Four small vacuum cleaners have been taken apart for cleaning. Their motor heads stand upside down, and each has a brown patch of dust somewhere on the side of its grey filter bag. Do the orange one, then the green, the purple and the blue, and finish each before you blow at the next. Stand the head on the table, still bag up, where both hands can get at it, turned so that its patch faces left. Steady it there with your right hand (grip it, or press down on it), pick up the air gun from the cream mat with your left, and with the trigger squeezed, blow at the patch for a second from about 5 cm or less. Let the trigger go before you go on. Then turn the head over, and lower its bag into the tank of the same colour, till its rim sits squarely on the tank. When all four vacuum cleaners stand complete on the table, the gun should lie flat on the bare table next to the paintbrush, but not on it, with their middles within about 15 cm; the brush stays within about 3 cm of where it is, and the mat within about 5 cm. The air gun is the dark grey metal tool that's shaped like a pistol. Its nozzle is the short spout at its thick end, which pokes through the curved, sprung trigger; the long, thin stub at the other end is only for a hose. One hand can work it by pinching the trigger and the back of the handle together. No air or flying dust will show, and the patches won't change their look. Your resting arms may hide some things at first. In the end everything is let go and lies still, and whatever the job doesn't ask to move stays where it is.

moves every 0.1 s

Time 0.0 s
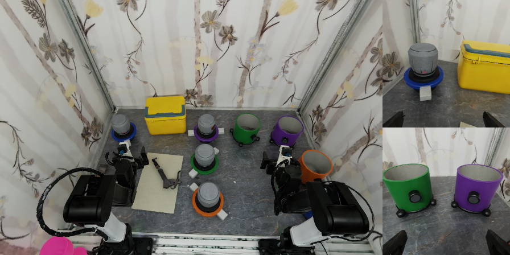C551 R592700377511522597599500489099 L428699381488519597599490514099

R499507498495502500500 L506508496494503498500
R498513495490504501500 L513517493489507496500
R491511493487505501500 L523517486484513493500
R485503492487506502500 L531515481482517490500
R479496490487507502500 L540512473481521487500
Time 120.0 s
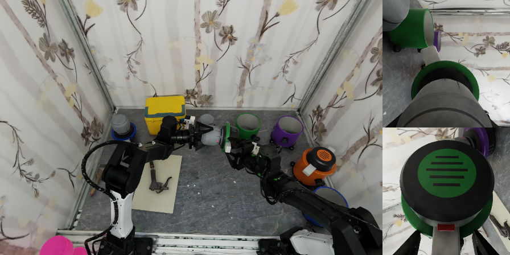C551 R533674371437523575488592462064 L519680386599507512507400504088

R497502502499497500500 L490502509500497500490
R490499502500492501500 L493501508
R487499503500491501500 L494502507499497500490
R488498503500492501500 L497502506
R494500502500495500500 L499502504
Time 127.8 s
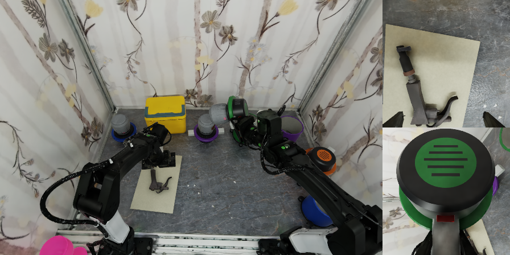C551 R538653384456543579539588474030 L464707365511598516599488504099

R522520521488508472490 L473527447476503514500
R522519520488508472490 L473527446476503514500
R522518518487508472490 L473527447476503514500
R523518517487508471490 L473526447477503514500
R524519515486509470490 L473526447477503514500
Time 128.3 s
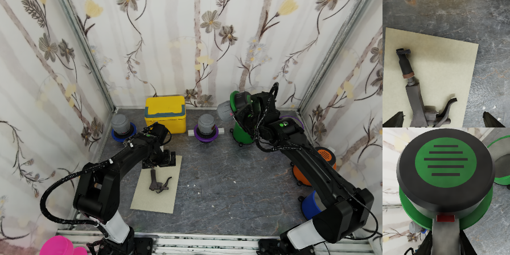C551 R543650391475561575562570465030 L464707366512598517599487504099

R525521513486509469490 L474526448477503514500
R526522511485510468490 L474526448477503514500
R528524509485510467490 L474525448477503514500
R529525511485510465490 L474525448477503513500
R529526512486509463490 L474525449478503513500
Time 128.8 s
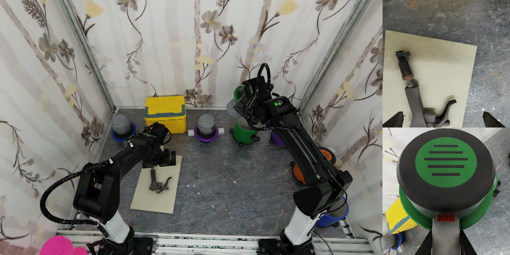C551 R549648398498571570578545456030 L464707366512598519599487504099

R531530517487508463490 L475524450478502513500
R533534521488508463490 L475524450478502513500
R534538520489508465490 L474524448478502513500
R533539518489508468490 L474524448477502513500
R530536512491509474490 L474525448477502513500
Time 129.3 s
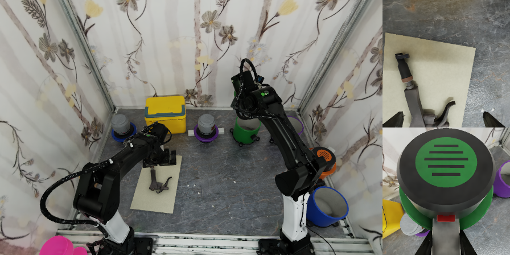C551 R552653406518574565589517457030 L464706367513597520599486504099

R529530508493510479490 L474525447477502513500
R527522504495511483490 L474525447477502513500
R525518502497511486490 L475523448478502513500
R522518501497511487490 L478518453479502512500
R521519500497511488490 L482511462483501509500
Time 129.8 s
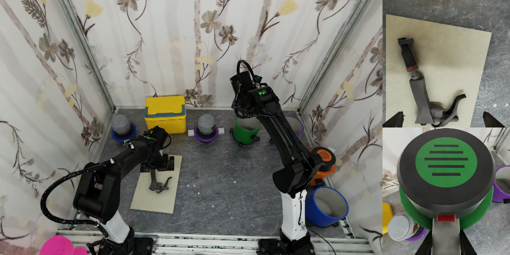C551 R554655408522574564590510458030 L461710361507599512600493503099

R520519500497512489490 L487508469485501507500
R520519500497512489490 L489506473487500505500
R519519500497511489490 L492505477489500504500
R517516499497510490490 L494502482492500503500
R514511497498507492490 L496501487494500502500
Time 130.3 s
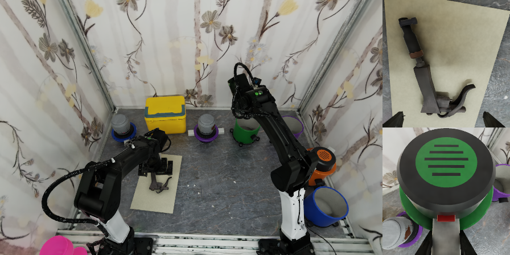C551 R557660408529574560588504453030 L459712356503600503600497503099

R512503497499506494490 L497501492496500501500
R509497497501504495490 L499500496
R507493499502503496490
R504493500502501498490
R501495500
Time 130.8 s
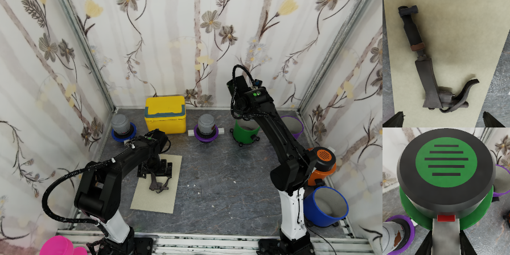C551 R560661408536573558586499449030 L458712354501600500600499503099

R499496500 L501500502
R499496500 L501500502
R499496500 L501500502
R499496500 L501500502
R499496500 L501499502
R499496500 L501499502
R499497500 L501499502
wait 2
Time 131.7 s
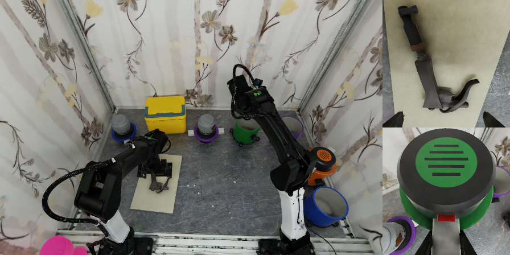C551 R560660408536572559586500449030 L458712354501600500600499503099

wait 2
R499501501501500500490
R498502503503500501490
R497509504503500501490
R498515504504500501490
R499517501504500501490
R499514500506501502490
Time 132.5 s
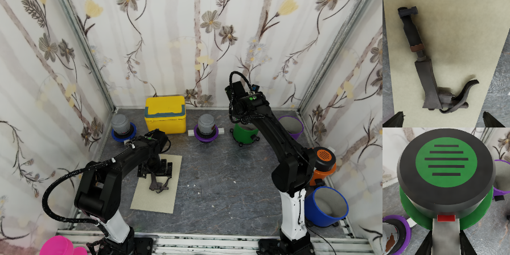C551 R560670408537574557586497449030 L458712354502600500600498503099

R498511501508501503490
R498511503509501503490
R499515503509501503490
R499520503508501503490
R499523502507501502490
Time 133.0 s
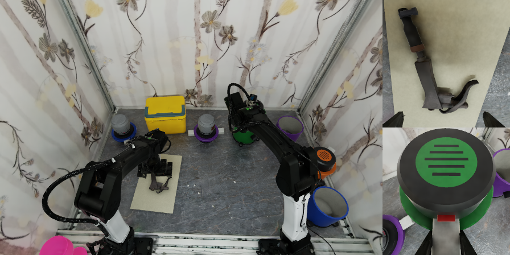C551 R560682408536573557586497449030 L458712354502600500600498503099

R499524502506501502490
R499519502506501502490
R499514501506501502490
R499508501506501502490
R499506501505501502490
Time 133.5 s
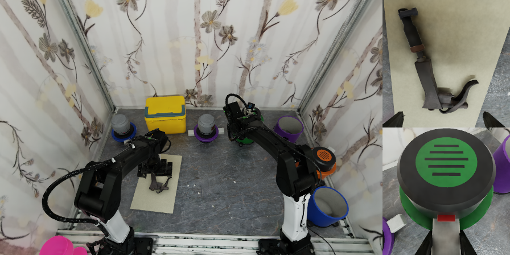C551 R560693408537573557586497449030 L458712354502600500600498503099

R500504500505501501490
R499504500505501501490
R500506499504501501490
R500506498503501501490
R500505498503501501490
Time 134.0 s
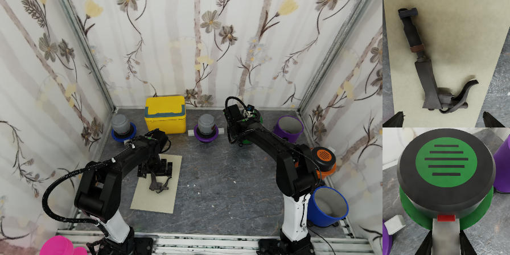C551 R560696408536573558586499449030 L458712354502600500600498503099

R500506498
R500506497
R501506497
R501505496
R501505495
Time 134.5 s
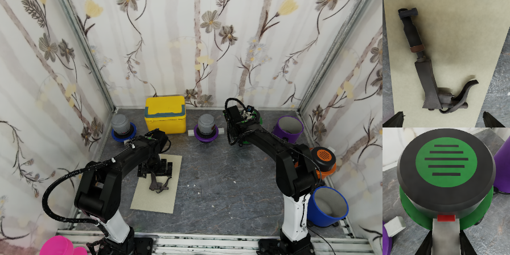C551 R560697409536572560586500448030 L458712354502600500600498502099

R501505495
R501505495
R501504495
R501504495
R501504496
R501504496
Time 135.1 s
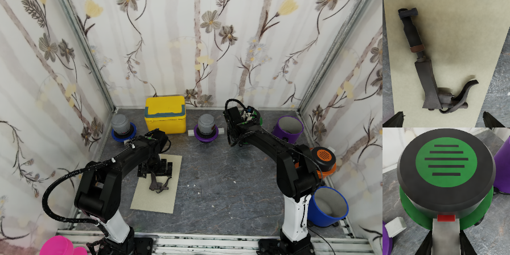C551 R560697408536570561586501448030 L458712354502600500600498502099

R501504496
R501504496
R501504496
R501504496
R501504496
R501504496
R501504496
R500504497
R500504497
R500504497
R500504497
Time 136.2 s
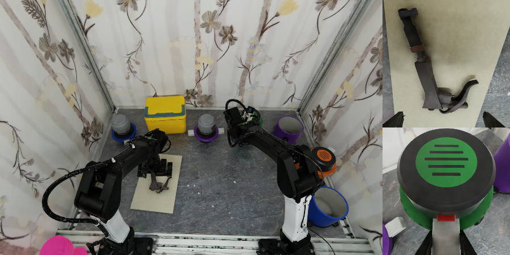C551 R560697408536570561585502448030 L458712354502600500600498502099

R500504498
R500503498
R500503498
R500503499
R500503499
R500503499
R500503499
R500503499
R500503499
R500503499
R500503499
R499508496496499499540
R499513494494498499540
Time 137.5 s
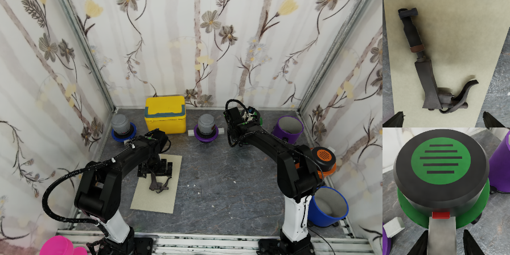C551 R561697408537570561585501447042 L458712354502600500600498502099

R498518492491497499540
R495522491490496501531
R494521493491496501524
R493520496493496502509
R492512489493497502500
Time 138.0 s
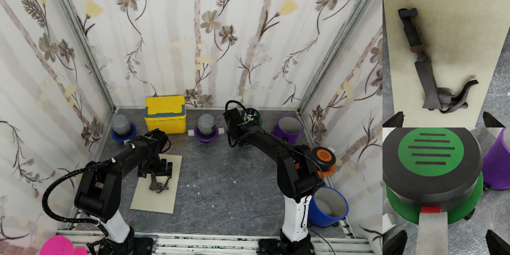C551 R562698405540572557585496447098 L458712354502600500600498502099

R491504481492499502500
R471485480491485503500
R450464483492471506500
R437461498492453509500
R433470509491441510500
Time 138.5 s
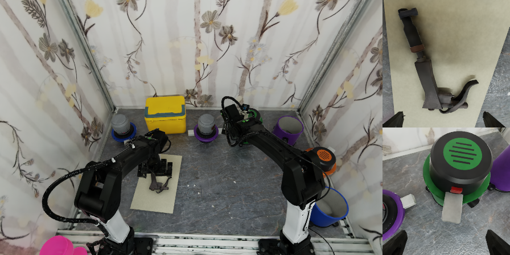C551 R551686401524575561594496467098 L458712354502600500600498502099

R436487517491434508500
R438497522492431506500
R439498525497429507500
R437500525500428507500
R438506522503428506500
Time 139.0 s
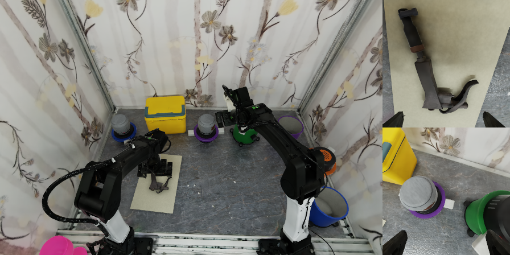C551 R536675411476576560593500537098 L458712354502600500600498502099

R439508520506429507500
R445520521508440508500
R451531522509451508500
R463542509503465507500
R471545500499476506500
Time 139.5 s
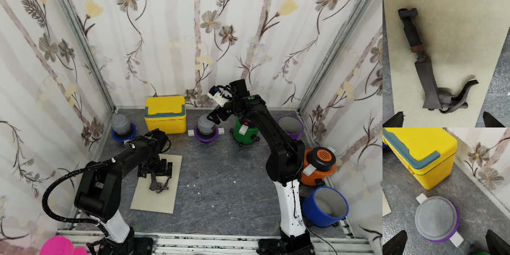C551 R523680421446571546562497578098 L458712354502600500600498502099

R479532495498483506500
R482521496498487506500
R483516497499489507500
R484516497498490506500
R485517497498490506500
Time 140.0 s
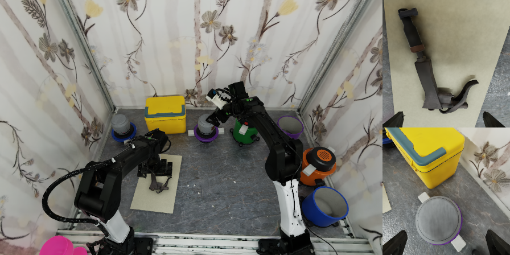C551 R521682421444571544558496581098 L458712354502600500600498502099

R485517496497490506500
R486517496497491506500
R489515496496493505500
R492508495497495504500
R495500496499497503500
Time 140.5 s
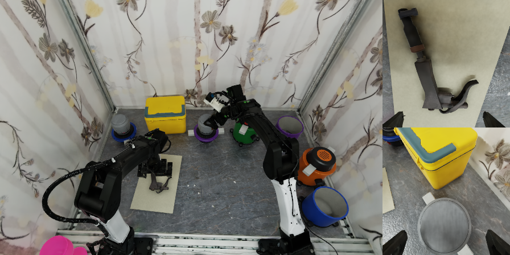C551 R518688421439569538553501585098 L458712354502600500600498502099

R498496498
R499496499
R500495499
R501496500
R501497500
R501497500
R501497500
R501497500
R501497500
R501497500
R501497500
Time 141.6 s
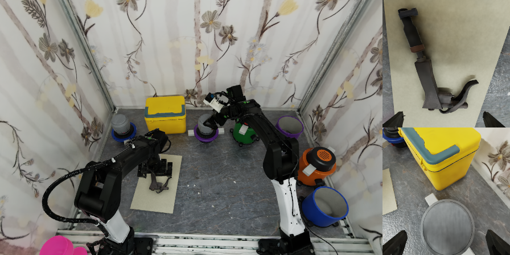C551 R517688420437569536551502586098 L458712354502600500600498502099

R501496500
R501496500
R501496500
R499501505503501501500
R497505511505501501500
R495517511504501501500
R493526509502501501500
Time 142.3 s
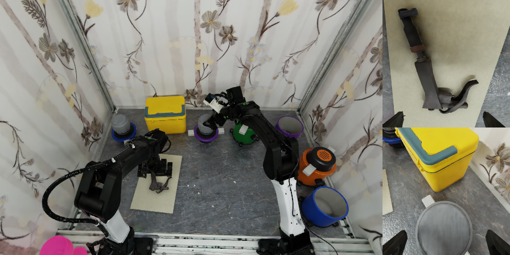C551 R517690422437567539552499586098 L458712354502600500600498502099

R492533506
R493532506498501500500
R493527506
R493528504498500499500
R494530502496500498500
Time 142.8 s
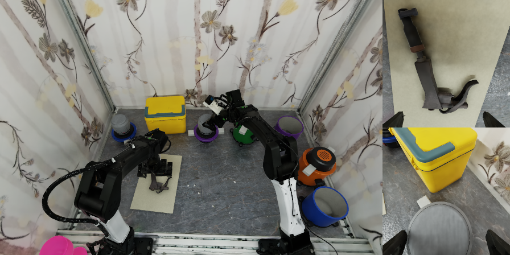C551 R517693423436565541553498585098 L458712354502600500600498502099

R494531500495500498500
R495530500495500498500
R496529500495500498500
R496529500495500498500
R496529500495500498500
R497528500495500498500
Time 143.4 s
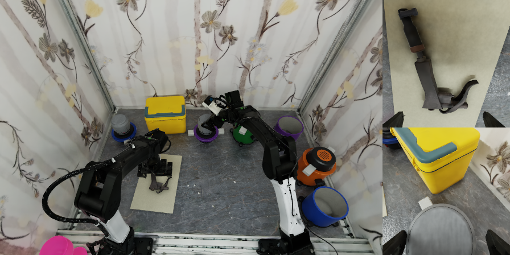C551 R515694423435565540552500585098 L458712354502600500600498502099

R499526500496500497500
R502522500497500496500
R504505500
R502484500503499501500
R500477501504499503500
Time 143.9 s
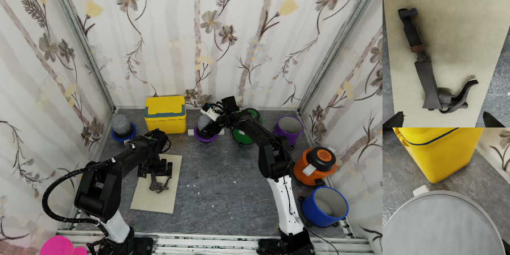C551 R515707423439571536553502585098 L458712354502600500600498502099

R499478500504499503500
R498478500504499503500
R497480500503499503500
R497484500503499502500
R498492500
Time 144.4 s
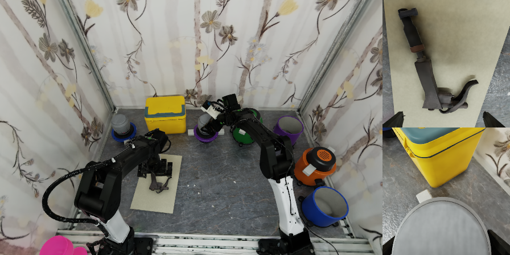C551 R515701423438569538553500585098 L458712354502600500600498502099

R498498500
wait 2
R500502500
R500502500
R500502500
R500502500
R500502500
R501502500
R500502500
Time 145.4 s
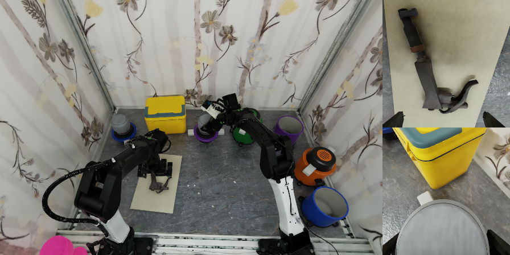C551 R515701423437568538552500585098 L458712354502600500600498502099

R500502500499500500472
R500502500499500500472
R501502501499501500483
R501502501499501499483
R501502500499500500483
R501502500
R499492501501500501490
R497481501503499502490
R495455503507498505490
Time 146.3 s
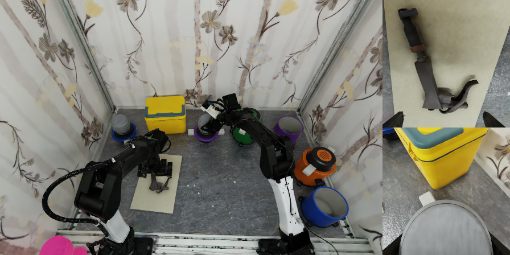C551 R514700422437568537552501586088 L458712355502600500600498502099

R492430505511498508490
R497416503511509508490
R502409499509521507490
R509422488504531504490
R511439479501536502490
